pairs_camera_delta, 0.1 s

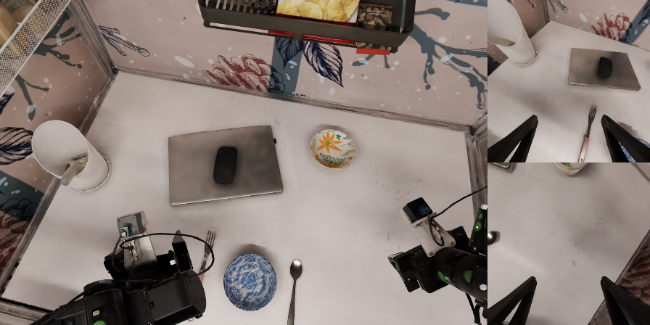R 337 174 588, -2 4 100, 91 -41 4, 86. L -171 156 582, -11 -39 91, 98 -19 4, 86. Camera 758, 0 -43 -90

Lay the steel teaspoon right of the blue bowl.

R: position x=+0 y=+0 z=+0 grip=+1 | L: position x=-17 y=-16 z=+10 rotation rx=-1.5 ry=-0.6 rz=+0.9 grip=+1
